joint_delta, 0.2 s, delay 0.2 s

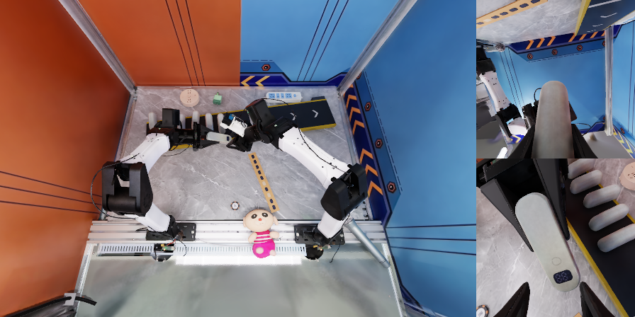R joints 38 111 95 -38 -30 -24, 342 62 182, 11 71 -70, 96 -27 -11, 51. L joints -2 102 64 -23 79 -111, 351 124 183, 6 -98 -17, 99 3 16, 34. Camera 5 33 853, 36 0 -93, 2 -100 0

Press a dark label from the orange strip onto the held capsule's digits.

R485502499544423271501 L501499498494494501481
